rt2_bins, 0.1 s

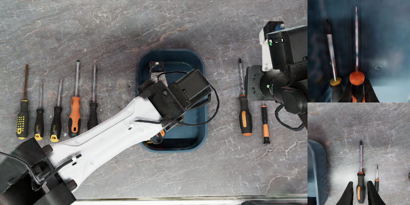R 313 -227 115, 32 5 -95, 1 -100 -5, 23. L 250 -15 17, 9 1 -100, 5 -100 -1, 19. Camera 159 -1 777, 16 0 -99, -1 -100 0

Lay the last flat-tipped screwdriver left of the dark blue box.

0 128 128 128 128 128 128 191 128 128 128 128 128 128 255
